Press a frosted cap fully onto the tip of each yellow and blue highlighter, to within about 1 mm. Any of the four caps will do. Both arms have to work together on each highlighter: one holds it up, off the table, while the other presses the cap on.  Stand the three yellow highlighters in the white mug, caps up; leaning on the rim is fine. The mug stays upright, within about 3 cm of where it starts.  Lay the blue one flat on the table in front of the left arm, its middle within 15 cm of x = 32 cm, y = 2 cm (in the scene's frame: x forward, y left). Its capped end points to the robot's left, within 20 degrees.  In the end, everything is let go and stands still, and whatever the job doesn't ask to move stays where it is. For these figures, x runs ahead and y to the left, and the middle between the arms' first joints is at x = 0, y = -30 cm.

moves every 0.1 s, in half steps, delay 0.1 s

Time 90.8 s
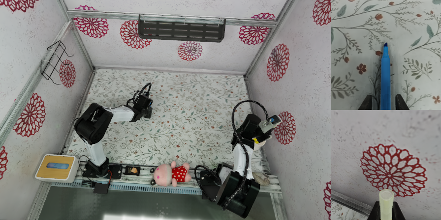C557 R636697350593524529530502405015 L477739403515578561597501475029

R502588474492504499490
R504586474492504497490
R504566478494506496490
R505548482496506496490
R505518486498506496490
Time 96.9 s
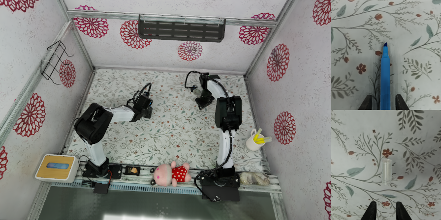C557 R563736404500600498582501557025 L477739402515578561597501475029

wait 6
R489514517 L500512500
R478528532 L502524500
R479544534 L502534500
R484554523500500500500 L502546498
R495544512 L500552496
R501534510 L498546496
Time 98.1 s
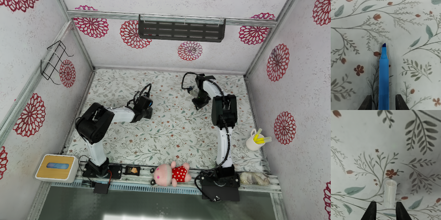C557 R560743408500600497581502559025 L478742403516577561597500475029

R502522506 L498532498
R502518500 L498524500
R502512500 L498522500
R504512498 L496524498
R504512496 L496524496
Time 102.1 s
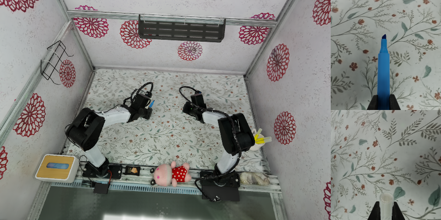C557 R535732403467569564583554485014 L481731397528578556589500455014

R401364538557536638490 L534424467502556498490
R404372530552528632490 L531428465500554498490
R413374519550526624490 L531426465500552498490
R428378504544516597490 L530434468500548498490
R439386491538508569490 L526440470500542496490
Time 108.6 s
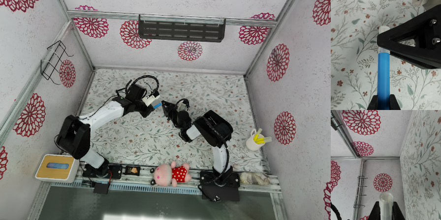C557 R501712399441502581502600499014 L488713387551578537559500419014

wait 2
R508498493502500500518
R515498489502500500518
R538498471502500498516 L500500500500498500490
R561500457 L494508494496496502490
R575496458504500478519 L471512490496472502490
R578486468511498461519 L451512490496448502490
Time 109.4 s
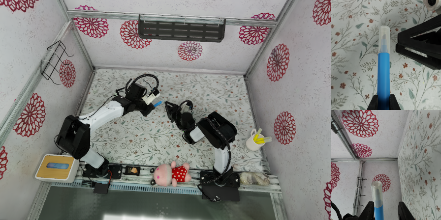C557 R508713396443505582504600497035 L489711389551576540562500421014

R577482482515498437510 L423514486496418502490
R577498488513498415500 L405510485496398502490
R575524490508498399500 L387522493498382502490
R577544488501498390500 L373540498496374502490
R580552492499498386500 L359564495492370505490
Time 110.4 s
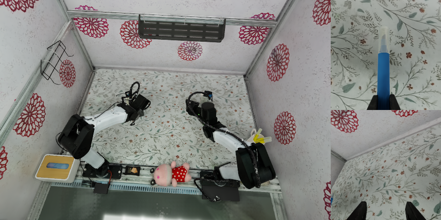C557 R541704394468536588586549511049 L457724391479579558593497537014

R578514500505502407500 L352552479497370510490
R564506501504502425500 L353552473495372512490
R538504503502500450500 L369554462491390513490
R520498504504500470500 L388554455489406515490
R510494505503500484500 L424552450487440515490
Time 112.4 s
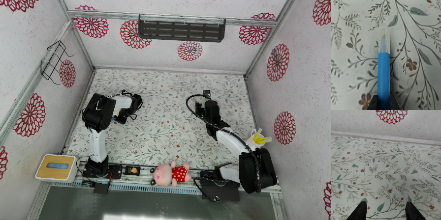C557 R555705394490544589599500511049 L427746390437577512519500598014

hold
L502498504
L504498504
L504498504
L504498504
L504498504
L504498504
L504498504
L504498504
L504498504
L504498504
L504498504
L502500504
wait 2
L502500502502500500516
L502500502502500500516
L502500502502500500514
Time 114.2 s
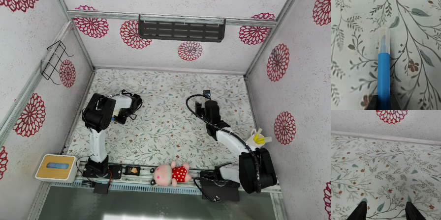C557 R555705394490544589599500511049 L427746389437577511519501598021

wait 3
L500492500
L500484500
L500462500
L498442498
L498418494498500500521
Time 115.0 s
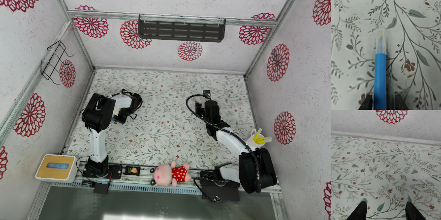C557 R555705394490544589599500511049 L427744391438577512519500598029

L495404490496500500521
L493416485492500503511
L492434479490500503500
L492466475488500505500
L492486477488500505500
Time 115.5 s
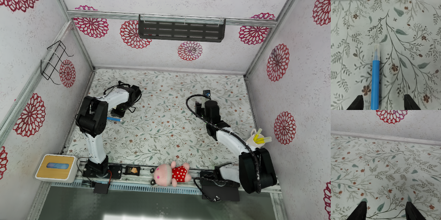C557 R555705394490544589599500511049 L428729392439578515519496598049

L495494482490500503500
L495494488494500502500
L497494490
L497496492
L497496492
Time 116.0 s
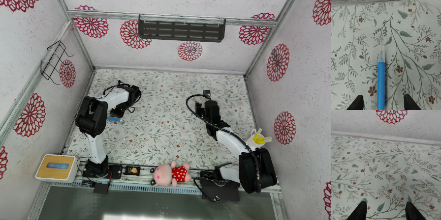C557 R555705394490544589599500511049 L427728391437577512519500598049

L498496496
L500496498
hold
hold
hold
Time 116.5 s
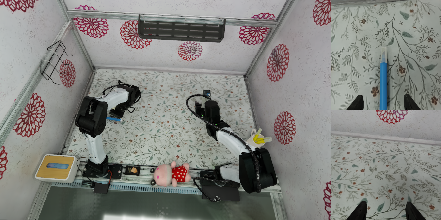C557 R555705394490544589599500511049 L427727390437577511519501598049

hold
hold
hold
hold
hold
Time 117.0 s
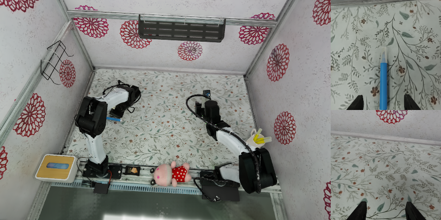C557 R555705394490544589599500511049 L427727390437577511519501598049

hold
hold
hold
hold
hold
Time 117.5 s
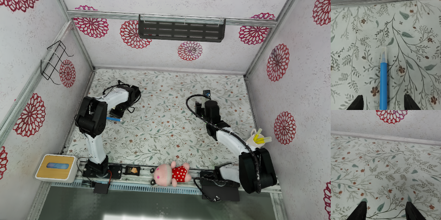C557 R555705394490544589599500511049 L427727390437577511519501598049

hold
hold
hold
hold
hold
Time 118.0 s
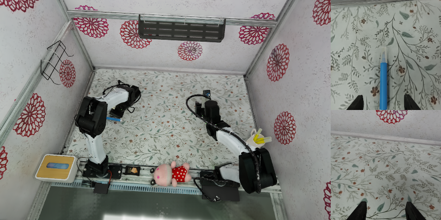C557 R555705394490544589599500511049 L427727390437577511519501598049

done
